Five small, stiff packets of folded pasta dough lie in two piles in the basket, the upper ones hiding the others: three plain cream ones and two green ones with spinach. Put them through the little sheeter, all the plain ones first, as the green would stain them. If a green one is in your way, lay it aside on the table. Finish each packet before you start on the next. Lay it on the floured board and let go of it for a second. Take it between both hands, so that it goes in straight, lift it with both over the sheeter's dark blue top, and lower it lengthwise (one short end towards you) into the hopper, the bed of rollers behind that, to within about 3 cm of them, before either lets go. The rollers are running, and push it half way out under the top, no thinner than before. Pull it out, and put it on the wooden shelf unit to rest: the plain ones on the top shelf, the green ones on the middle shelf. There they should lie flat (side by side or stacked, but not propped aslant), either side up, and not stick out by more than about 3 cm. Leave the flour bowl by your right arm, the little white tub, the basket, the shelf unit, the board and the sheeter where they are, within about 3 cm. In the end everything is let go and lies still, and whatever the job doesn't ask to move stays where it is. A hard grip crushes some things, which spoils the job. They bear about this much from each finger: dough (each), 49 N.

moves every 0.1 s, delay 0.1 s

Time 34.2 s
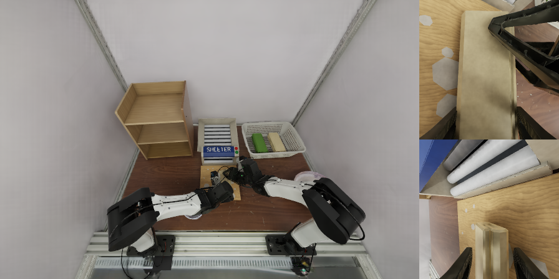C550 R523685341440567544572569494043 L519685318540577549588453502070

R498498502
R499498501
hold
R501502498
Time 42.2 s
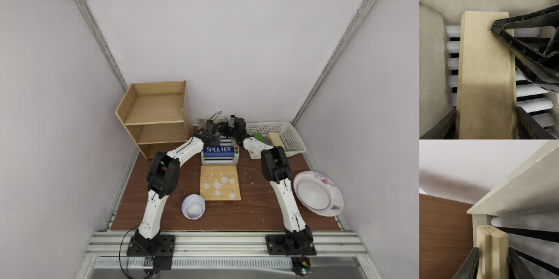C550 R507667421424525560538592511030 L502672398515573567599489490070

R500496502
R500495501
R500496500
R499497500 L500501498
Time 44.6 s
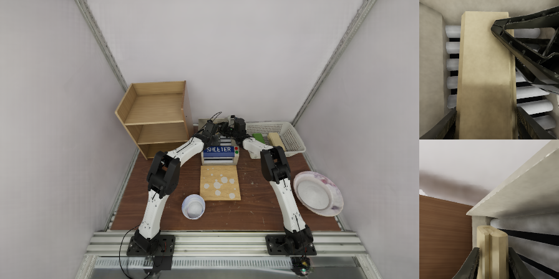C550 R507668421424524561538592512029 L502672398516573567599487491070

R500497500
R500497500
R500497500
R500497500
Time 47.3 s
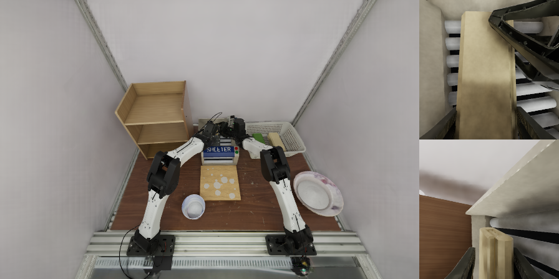C550 R507668421424524560538592511039 L502673397515574565599489490070

R524488502 L501496503501499498516
R529481500501499497500 L500497503501499498511
R533476501501500495500 L497501500
R537470499501500491500 L497497499498499500506
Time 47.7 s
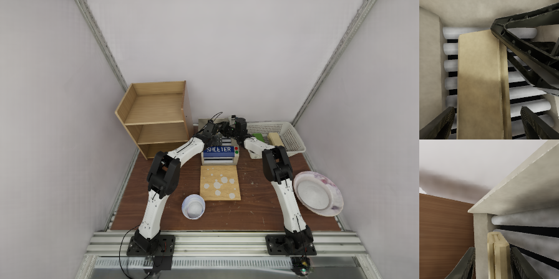C550 R511664420424525560539591511039 L503672398516572568599488489085

R537469496500500487500 L498492497498499500506
R539485491496499482500 L498482496
R542502489492499479500 L497475494
R548520489490500478500 L497469489
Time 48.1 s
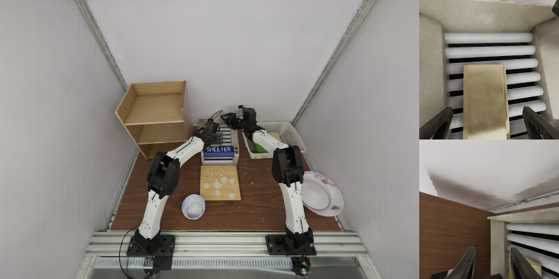C550 R520645419427528562548586518039 L503667399517571568599487489090

R553529489489500478500 L496469483497498501500
R556533488489500478500 L496477472497497503500
R556533487490500479500 L496487465497496504500
R555530486491500479500 L495500457498495505500
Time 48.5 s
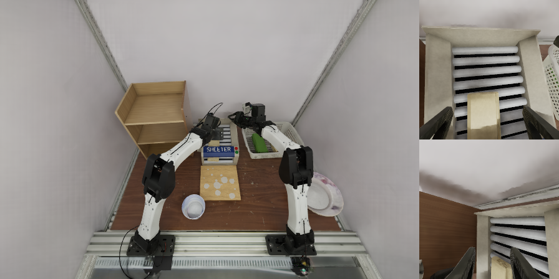C550 R534647416434543561562577514039 L504653394518568571598486489090

R554527485491500480500 L493512453497493506500
R554526484491500480500 L492517453498492506500
R555527484491500480500 L493514457501491505500
R556526484491500480500 L493510458503491505500
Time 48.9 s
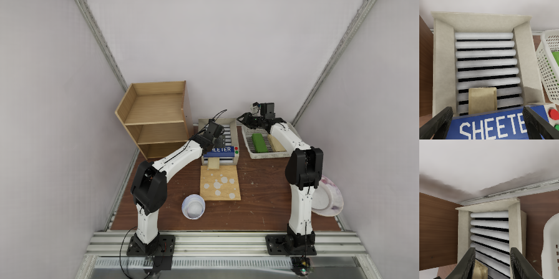C550 R548648413442555561574566511039 L505654377513570570599491491090

R556524484492500480500 L492507459504490504500
R555521483492500480500 L492508460504490504500
R555520483492499480500 L491511460504490504500
R554519482491499481540 L491517461503490505500
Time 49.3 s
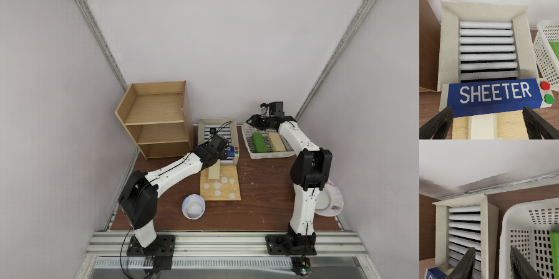C550 R562650410453565560585552509039 L506653362509566574600493495090

R555520482491499481540 L491522461503490506500
R555521480491500481533 L491527464503490506500
R555521479491500481512 L490531465503490505500
R554522479491500482507 L490535468503490505500
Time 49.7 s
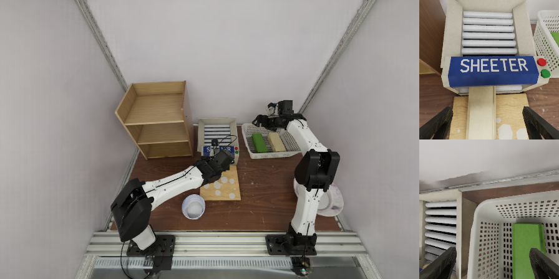C550 R577651408465572560592537508089 L507659349504564577600496498090

R554523479490499482500 L490537470503490505500
R554528478489499482500 L491536474503491505500
R553532478489500483500 L490536476503491505500
R550534479490500484500 L489533482503492505500
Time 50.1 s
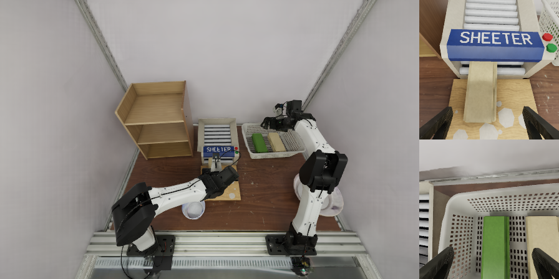C550 R591652405478578559597522507089 L508666339501562579600496502090

R545535478490500486500 L488531487502492506500
R537533481490499488500 L487529491501493507500
R531531485491499490500 L487525495500494507500
R526528487492499492500 L486522496499496508500
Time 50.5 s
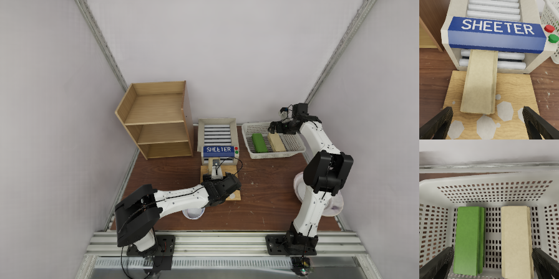C550 R601656402488581557599510506089 L508670336499559580600494505090

R524529487492500494500 L486521498498496508500
R522528487492500495500 L486521497498497509500
R519524488493500496500 L486521497498497509500
R517522488493500496500 L486521497498497509500
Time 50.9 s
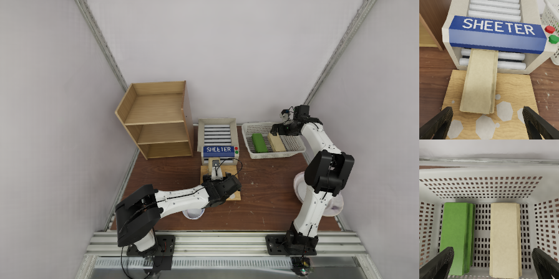C550 R606660401492583556600504507089 L508670336498559581600494507090

R516522488493500497500 L488519497498498508500
R517523487493501497500 L491512498498498506500
R518524487493501497500 L494505499499499503500
R516522487493501498500 L497501500
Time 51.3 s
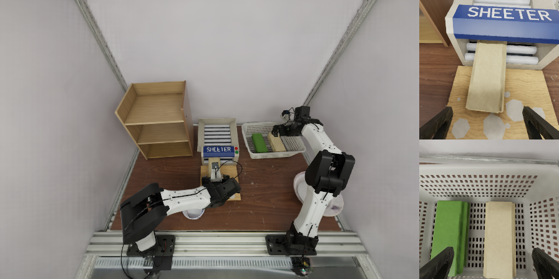C550 R608661400495583556600501507089 L505675335493560580600501509090

R513520489493501499500
R510518489493501500500
R509518489493501500500
R509518488492501500500
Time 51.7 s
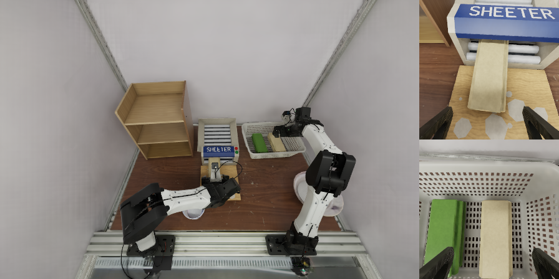C550 R609661400496583556600500507089 L505675335492560580600501509090

R509518488492501500500
R507518489492501500500
R504517490493500501500
R501515493495500501500
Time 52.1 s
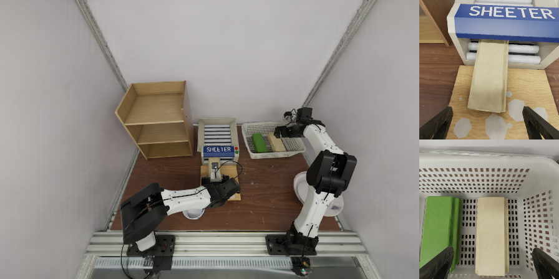C550 R611662399497584554600500506089 L505675335492560580600501509090

R499513496496499501500
R499511498497500501500
R499507500
R499506501
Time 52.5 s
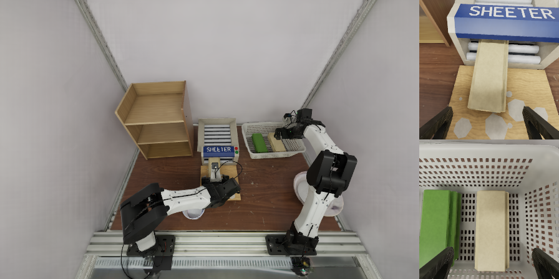C550 R611664397497586552600500506089 L505675335492560580600501509090

R499505501
R499503501
R499500501
hold
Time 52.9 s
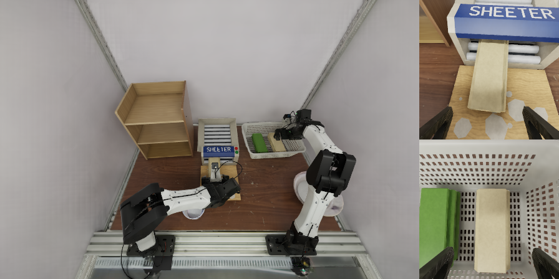C550 R611666397496586551600500506089 L505675335492560580600501509090

hold
hold
hold
hold
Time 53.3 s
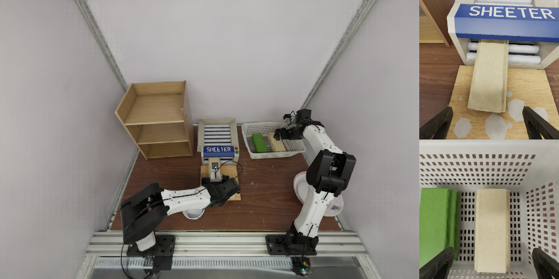C550 R611666397496586550600500506089 L505675335492560580600501509090

hold
hold
hold
hold
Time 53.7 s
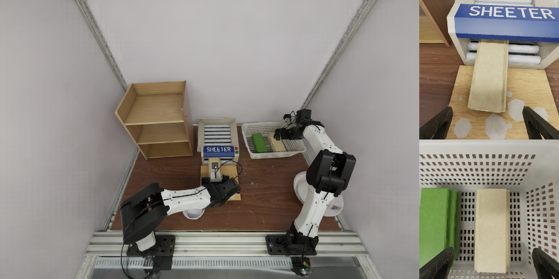C550 R611666397496586550600500506089 L505675335492560579600501509090

hold
hold
hold
hold
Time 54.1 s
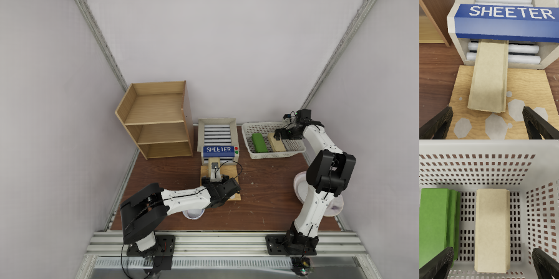C550 R611666397496586551600501506089 L505675335492560579600501509090

hold
hold
hold
hold
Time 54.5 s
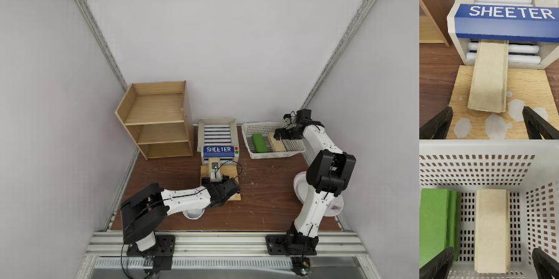C550 R611666397497586551600501506089 L505675335492560579600501509090

hold
hold
hold
hold
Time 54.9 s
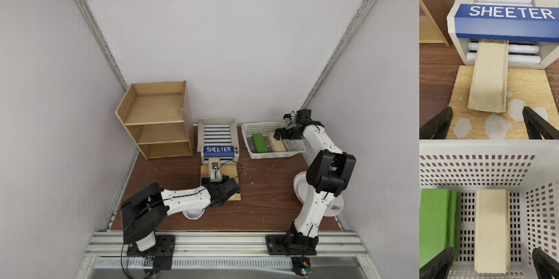C550 R611666397496586551600501506089 L505675335492560579600501509090

hold
hold
hold
hold
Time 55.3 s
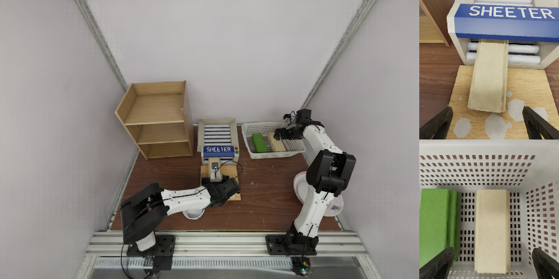C550 R611666397496586551600501506089 L505675335492560579600501509090

hold
hold
hold
hold
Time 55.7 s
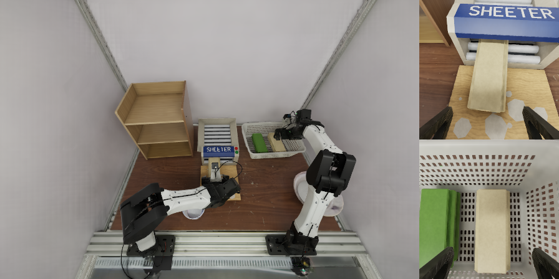C550 R611666397496586551600501506089 L505675335493560579600501509090

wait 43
L500501503502500500500
L500503507504500501500
L500507514508500501500
L499509521512500502500
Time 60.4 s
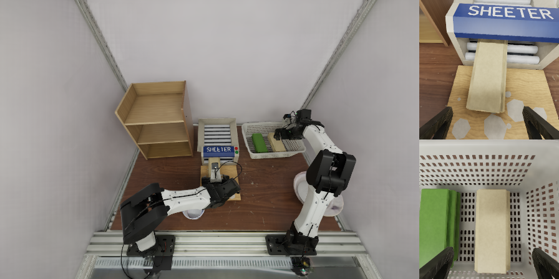C550 R611666397496586551600501506089 L506675336494559581600499507090

L497514529516499504500
L497516534519499504500
L499516535517499503500
L501513533515499501500
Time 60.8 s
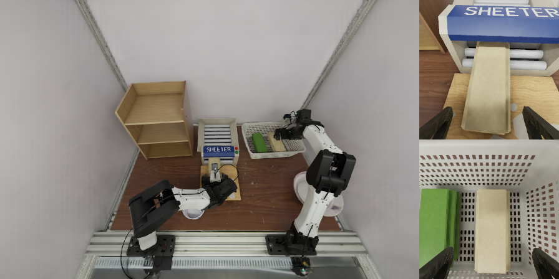C550 R611666397496586551600501506089 L504683343493548587600502507090

L502509529512499500500
L502509523509499499500
L500506514506499500500
L499504508503499500500
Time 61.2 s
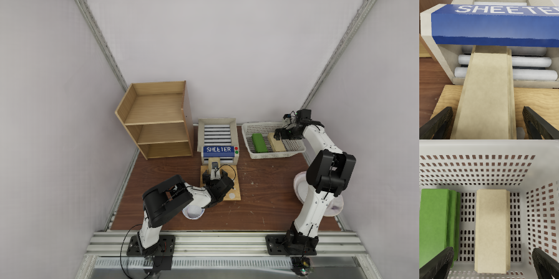C550 R611666397496586551600501506089 L505686350494541591600501507090

L499502505502499501494
L497504504501499502494
L497504503501499502489
L497505503501499502489
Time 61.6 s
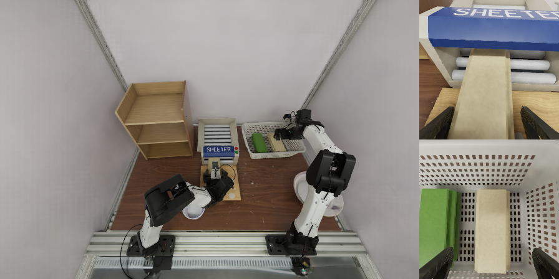C550 R611666397496586551600501506089 L506685350494540592600500506081

L497505502501499502489
L499504501500500501489
L501502500500500500489
L499503500499500500489
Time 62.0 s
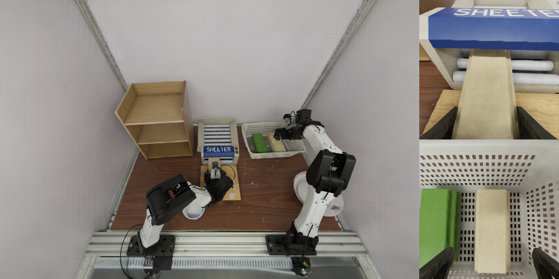C550 R611666397496586551600501506089 L505686351493539592600501507071

L499502500499500500494
L499502500499500500494
L502501495499500500494
L504499490499500500504
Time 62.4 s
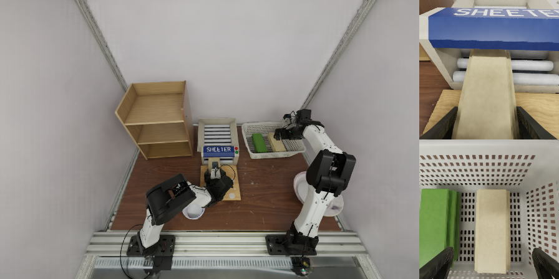C550 R611666397496586551600501506089 L505686351493539592600501507071

L507496483
L509494477
L512490470
L514488469
